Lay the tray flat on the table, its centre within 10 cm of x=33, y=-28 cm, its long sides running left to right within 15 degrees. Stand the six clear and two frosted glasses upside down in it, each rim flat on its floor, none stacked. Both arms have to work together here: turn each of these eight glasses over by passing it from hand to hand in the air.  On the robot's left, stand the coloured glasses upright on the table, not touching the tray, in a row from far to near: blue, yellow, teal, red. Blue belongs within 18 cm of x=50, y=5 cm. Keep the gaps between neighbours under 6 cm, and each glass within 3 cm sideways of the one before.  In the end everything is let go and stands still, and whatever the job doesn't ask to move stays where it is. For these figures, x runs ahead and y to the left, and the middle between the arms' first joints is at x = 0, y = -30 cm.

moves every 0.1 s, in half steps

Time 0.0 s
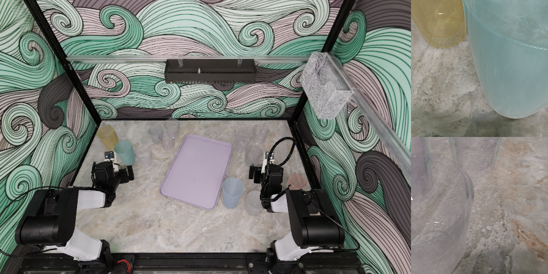C550 R569703381511544589599496490097 L403707379484553583598500519096

R500492500 L501494498
R500486500 L500486494
R503466497 L502464485
R505442497500502502500 L504440476
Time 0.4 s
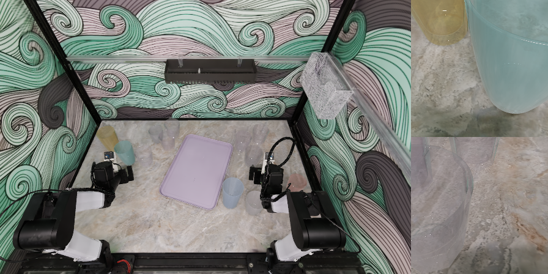C550 R569703380511547588599496490097 L403705378484554583598500519096

R519428485497506503500 L504418474500500500500
R530426474489510507500 L499412473
R546448453478516510500 L488422495485498498500
R550474438468520512500 L479432514478498495500
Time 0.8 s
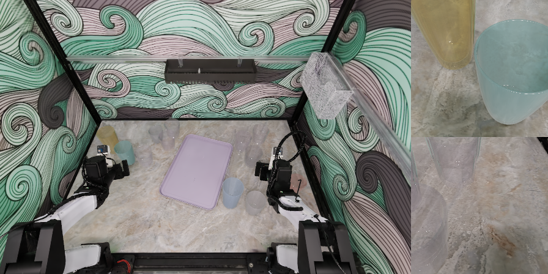C550 R575691376516548586599497484097 L402689376484552584598500519096

R537498443468516512500 L480458518476498496500
R535506442467514515500 L471478526472498495500
R536504439469514514500 L470492535466500494500
R541490442473516515500 L463486549467500494500
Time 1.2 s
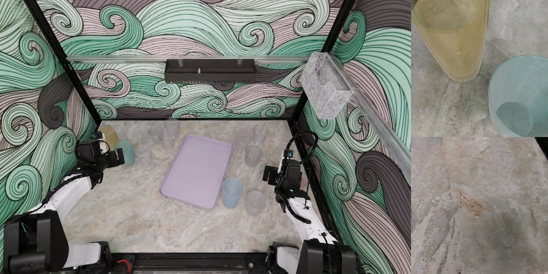C550 R583692367521562575597498475097 L398682383484562577598499522096

R539480443477516514500 L462474553470500495500
R537480441475514515500 L464474552470500495500
R533484442476514512500 L465478548470502495500
R520486458482508511500 L476492527474502496500
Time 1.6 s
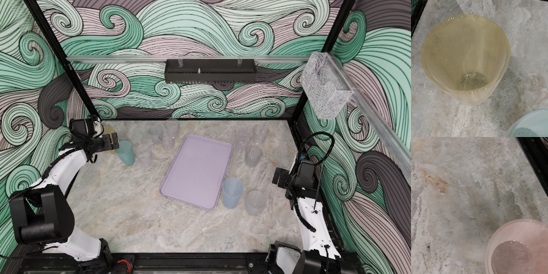C550 R591690359525572565594500465097 L391676395484570569597499523096

R513488464484506508500 L479498516476502496500
R513486468485504508500 L484498510478502495500
R515480471489504507500 L480490519481500497500
R513480476491504504500 L480490518485500498500
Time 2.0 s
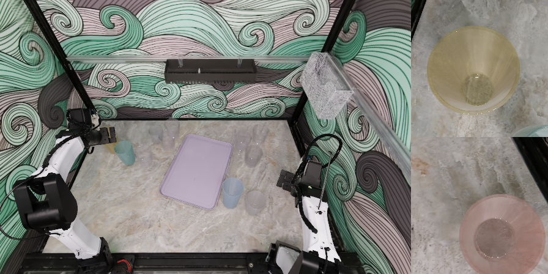C550 R594690353525578558592500460097 L389675399486576563597499523096

R508480482493502504500 L484494510485500498500
R505480486 L487498505487500499500
R508480490499500502500 L489498505489500499500
R506480490499500502500 L487498505491502498500
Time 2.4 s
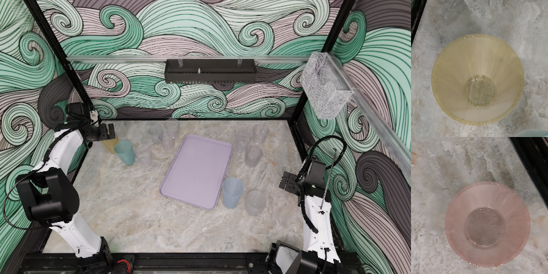C550 R595690350525581554591500458097 L387674401486579560597499523096

R506478492499500502500 L485496508492500500500
R507476494499500502500 L484494510492500500500
R505476497 L489496507492500500500
R502480500 L490498502494500500500
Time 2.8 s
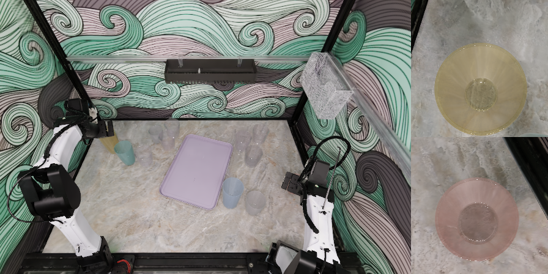C550 R597689349525582552590500457097 L386673403487581558597499523096

R498484500 L491502498
R499484502 L493502498
R499484504 L492500500
R499482504 L492498502
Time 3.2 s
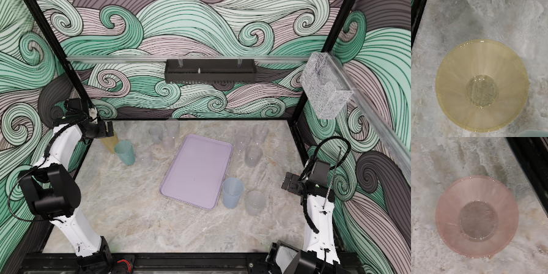C550 R597689349524582552591500458097 L386673403487582556597499524096

R499484504 L494498501
R499490502
hold
hold
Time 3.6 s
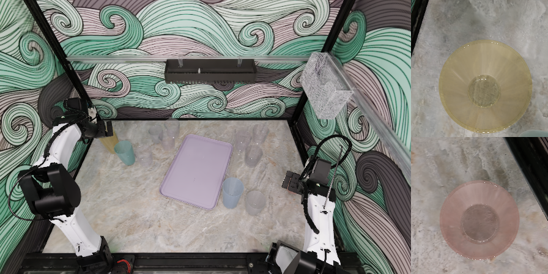C550 R596687349524582553591501458097 L385673403487582556597500523096

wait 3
R504526509 L501526510
R506556517 L501552518502502501500
R507566519 L501560520
R511580526 L499570529
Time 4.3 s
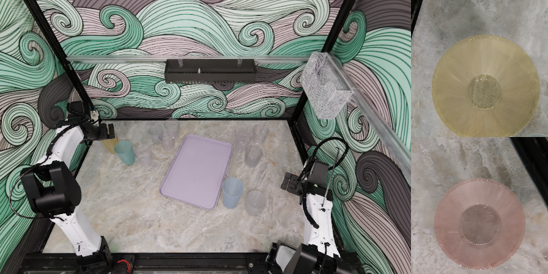C550 R597693351523582552591501458097 L385679404487583555597500523096

R517566535 L496558540
R519556541 L495548545506500500500
R515550535 L497542538
R514536531 L497528536506500500500
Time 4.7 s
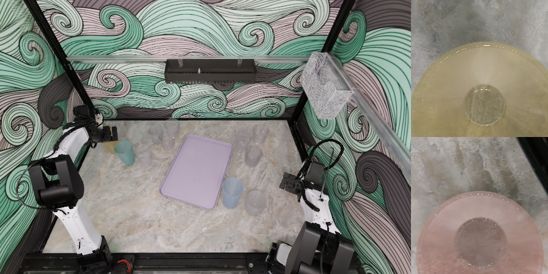C550 R599701356523582552591501458097 L384688409487583554597500523096

R513528528 L497512536507500502500
R510524524 L497502536509500502500
R509520520 L498496533509500502500
R509516520 L499496529507500502500
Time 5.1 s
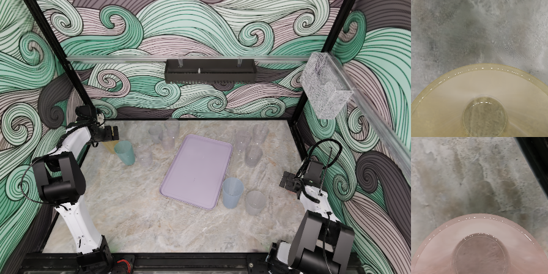C550 R601704359523582552591501458097 L383690412487583555597500523096

R509514520 L499498527506500500500
R510510522 L499500527
R510506522 L500500523
R509502518 L502498518
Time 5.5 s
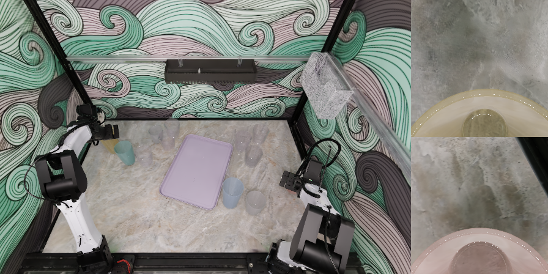C550 R601706360523583552591501458097 L383691415487582555597500523096

R505500513 L503496512
R504500509 L502496510
R504502509 L504496509
R504502509 L504496507
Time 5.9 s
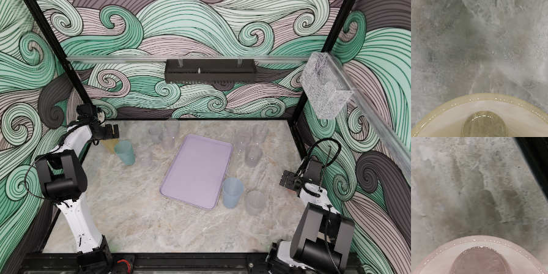C550 R602706361523582552591501458097 L382691416487582556597500523096

R502502508 L504496507
R501500504 L504496507
L501498504
hold
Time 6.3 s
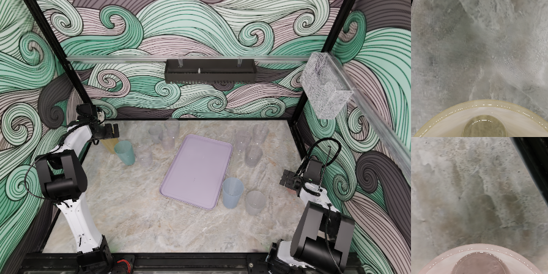C550 R602706362524581553591501458097 L382691416487581557597500523096

hold
hold
hold
R500502498498502500460 L502502500500500500471
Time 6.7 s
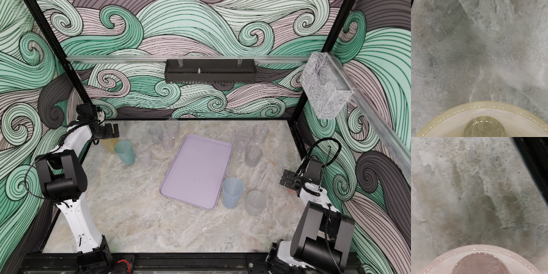C550 R602706362524581553591501458087 L382690417487581557597500523089

R501502498498502500460 L502502500500500500471
R501502498498502500479 L500502500500500500484
R501502498498502500486 L500502498500500500485
R500502498498500500486 L500502498500500500485
R500502498498500500486
R496494499 L500500500
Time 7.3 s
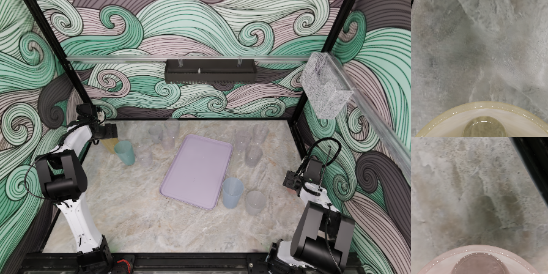C550 R602706362524581553591501458072 L382690417487581557597500523082

R491486498 L500498498
R476464494500498500490 L500496498
R462444489500494500490 L502492500
R448428480502488500490 L502490500
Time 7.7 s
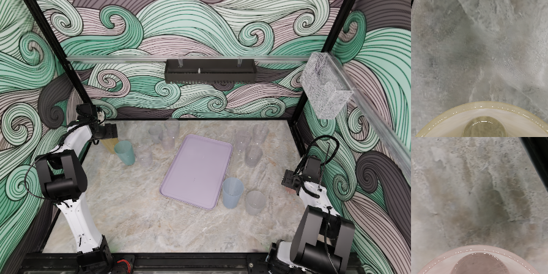C550 R599702362522582553592501460072 L382690417487581557597500523082

R441424472504486499490 L501486498
R439436464500486500490 L500484498
R435448455496482501490 L499480496
R434452453494480501490 L499476494
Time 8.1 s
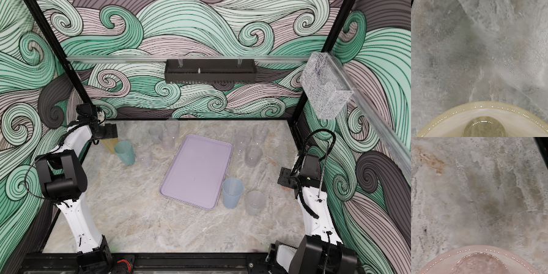C550 R591691359519580556594501467072 L382690417487581557597500523082

R432450451494478501490 L499474494
R447464462496482501490 L500474494
R445464462496480499490 L500470492
R442464459496478499493 L498466490500498500490
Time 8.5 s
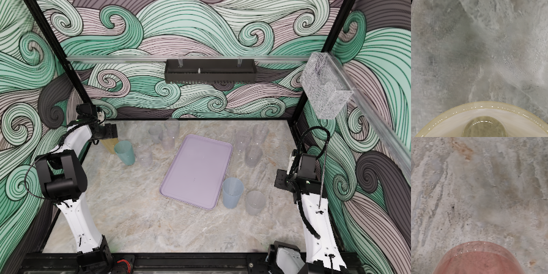C550 R581684353513581557597501477064 L382690416487582556597499523082

R431456454496474499493 L497464486
R449462463500480500493 L497464488
R447466462498480500504 L494460485
R442470459496480501500 L491458482
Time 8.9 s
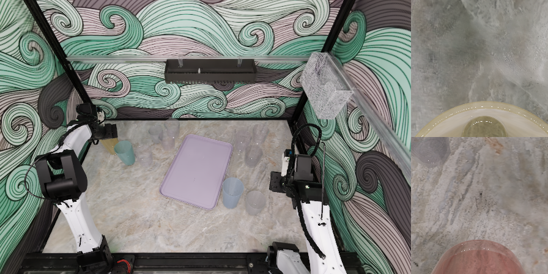C550 R572677348506581558599501489063 L383690416487582556597499523082

R427462457496474499500 L490454476502496501490
R450466465500484500500 L490454476
R453470462500486500500 L488454470
R448474459498484499500 L485452467505494503490
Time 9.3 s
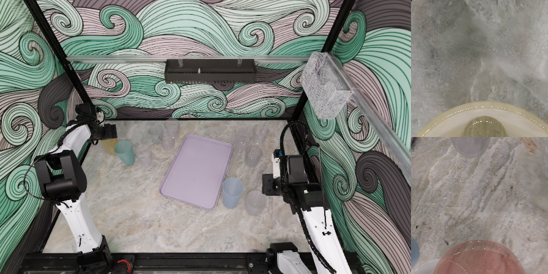C550 R562672344498581558600501502063 L382690414487583555597499524082

R432468457498478499500 L484450463505494503490
R453472469500486500500 L484450471505494503490
R457478470500488500500 L484450471507494502490
R450482467500488498500 L483456467507494502490
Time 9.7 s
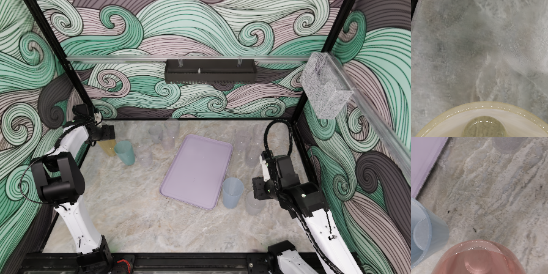C550 R551668339490582557599501516063 L381689411487583554597499525082

R431476464500480498500 L482458461505494503490
R452480475500488500500 L482454471507494502490
R458486480502490500500 L483452473509494504490
R450496482500488498500 L483456467507494502490
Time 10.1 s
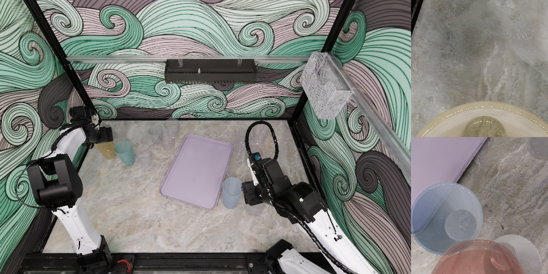C550 R540664334482581556596502528063 L380689407486584553596499527082

R428494475500478498500 L480458462507494502490
R449492486502486500500 L481454472509494504490
R450494490504488499500 L481456472509494504490
R442500492504486499500 L482458471509494504490
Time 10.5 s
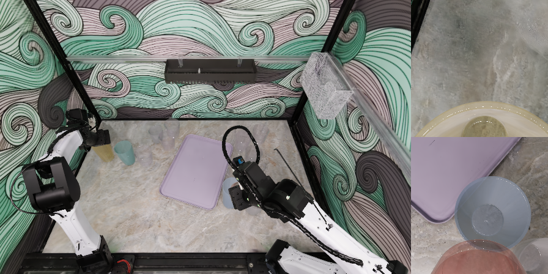C550 R530665331477583550592500540063 L378688403485584552596499529082

R423498489507478502500 L482460469509494504490
R441496496507486504500 L483458475509496504490
R438498501508486506500 L482458478509496504490
R433502503508484506500 L482460478510496506490
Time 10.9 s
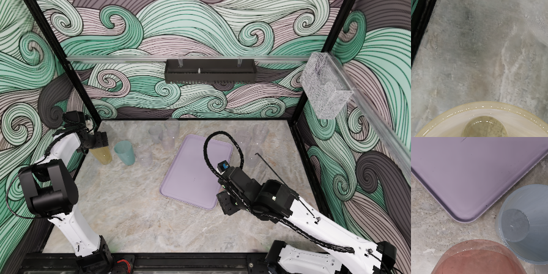C550 R519667329472584547586500551063 L376688399484584552595499531082

R414510501507478504500 L483464473510494506490
R433506503507482504500 L486464477509496504490
R433510505508482506500 L485462481510496506490
R429512504508478508500 L483462484510496506490
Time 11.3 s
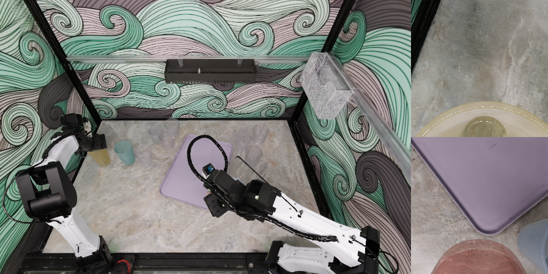C550 R509670328468583545581500558063 L375689396483584552595499532082

R413524499506472507500 L482466480510496506490
R430524499503476503500 L485466483509496504490
R432532499503476503500 L485466483509496504490
R427536498503474505500 L486468485510498506490
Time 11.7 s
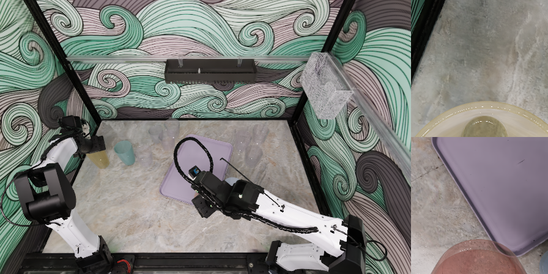C550 R498673329463583542575500566063 L374690394482584551594499534082

R417544496503470505500 L487470483510498506490
R435538494503474503500 L488468486510498506490
R433538496503474503500 L489468490510498506490
R429538495503472505500 L489470490509498504490
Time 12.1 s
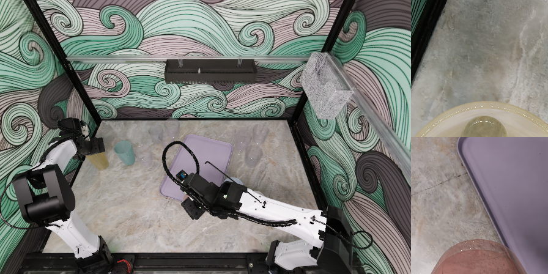C550 R488680329458583538567500574063 L374690393482584552594499535082

R417548496503470503500 L489472488509498504490
R435538494503474503500 L489472488507498504490
R433534496503474505500 L489476488507498504490
R427528498504472509500 L491480490505498505490
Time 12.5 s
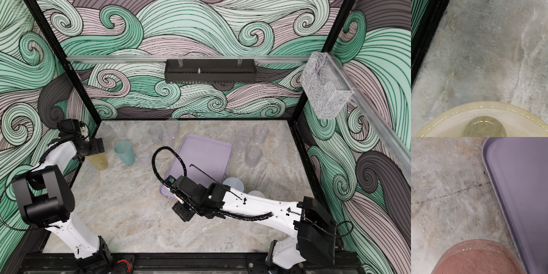C550 R479688330456584533559500581063 L373690392482583553594499535082

R415538499504470507500 L491482490505498505490
R431526497504474507500 L491482490505498505490
R431520497504476509500 L491486490
R434514498505478513500 L493488487
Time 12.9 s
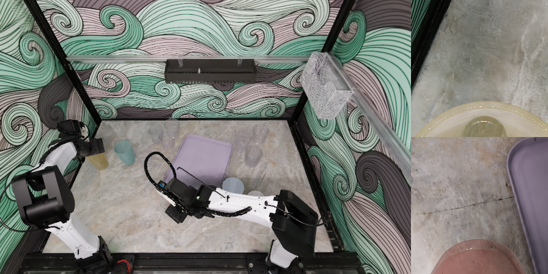C550 R472695330455585528552500585063 L373690393481582554594499535082

R432518501505478511500 L493490487
R444520498504480509500 L493490487
R455516495504482509500 L493492487
R464508495505486511500 L493494487
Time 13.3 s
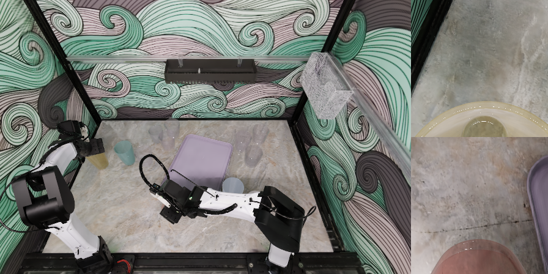C550 R465701331452584525546500589063 L373690393481581555594499535082

R467508494502488510500 L495494487
R473512492502490508500 L494494485
R479516491501490506500 L494496485
R481514490501490504500 L494496485
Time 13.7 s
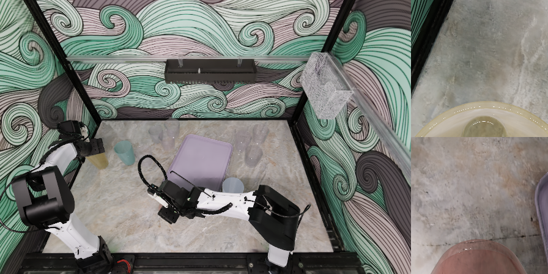C550 R463703332449583525544500590063 L373690393481581556594499535082

R485514491501490504500 L494496485
R491518490501492504500 L495498487
R491516490501492504500 L495500489
R495514489500494502500 L498500490
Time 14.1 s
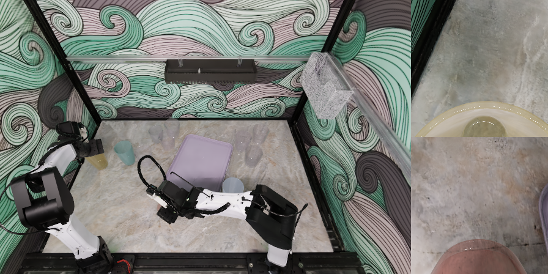C550 R461704332448582525543500590063 L372690392480581556593498536082

R499516488500494500500 L499500494
R501516487500494500500 L500500494
R501514487500494500500 L499500494
R501514487500494500500 L499500494
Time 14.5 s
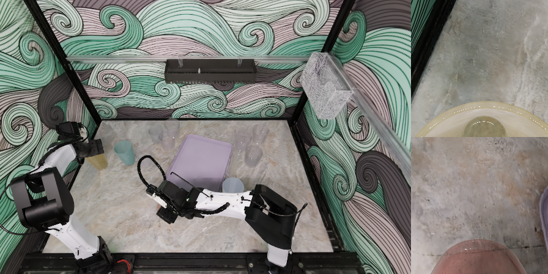C550 R461704332447581525543500590063 L372690392480581556593498535082

R502516485500494500500 L499500496
R501514487 L499500496
R500506492
R497498497
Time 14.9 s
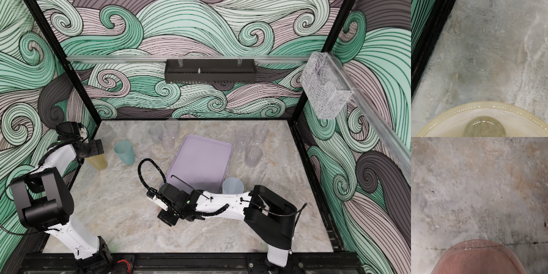C550 R461706330447582523541500591063 L372690391480581556594499535082

hold
hold
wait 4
R502502500496500493500
R504504499494500485500
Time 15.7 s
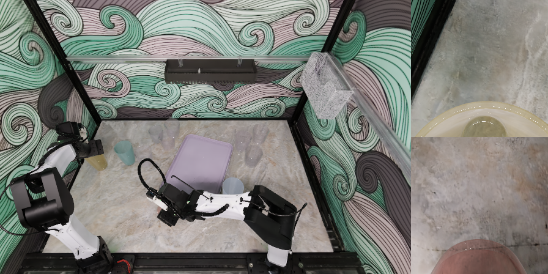C550 R461706330448582523541500591063 L372690391480581555594499535082

R505510497487500472500
R505510497484500463500
R512514491480500455500
R525520485479500448500
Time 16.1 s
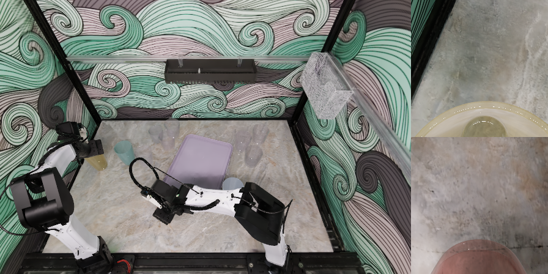C550 R459707331457588519541500591063 L372690391480581555594499535082

R534526481476500444500
R540528480475502440500
R547528480475502442500
R550526479475502442500
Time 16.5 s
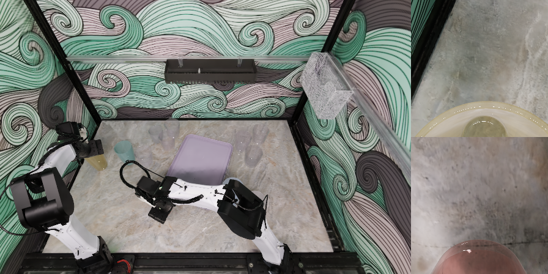C550 R459710330480598509540500592063 L372690391480581555594499535082

R550526479480502453500
R547522480485500465500
R543520481489500472500
R531514486493500479500
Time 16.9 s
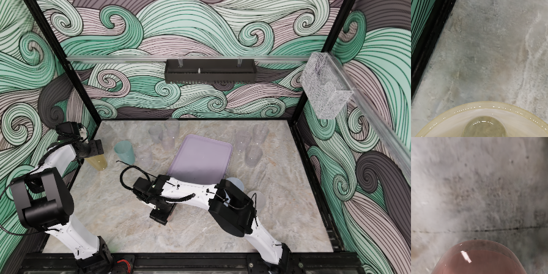C550 R462714328493600503540500591063 L372690391480581555594499535082

R522514490494502485500
R519516493495502487500
R519512495495502489500
R519512495495502489500
